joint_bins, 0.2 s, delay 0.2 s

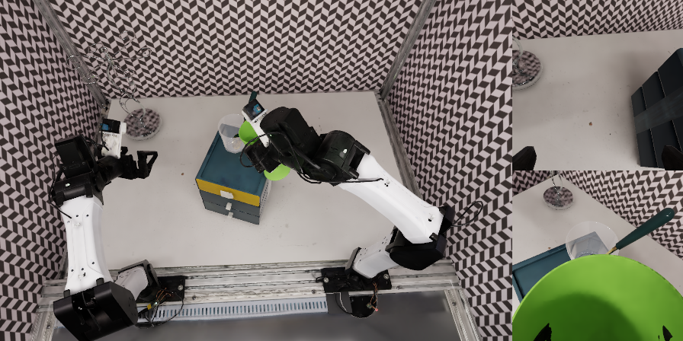R joints 57 83 107 -63 22 3, 259 -31 375, 69 38 -61, 60 -78 19, 78. L joints 18 60 61 -41 37 15, 311 298 263, 75 -40 -54, -34 -92 21, 94. Camera -165 7 971, 50 -3 -87, -5 -100 0

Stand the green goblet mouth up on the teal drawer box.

137 129 110 166 137 134 198 128 128 128 128 128 128 255
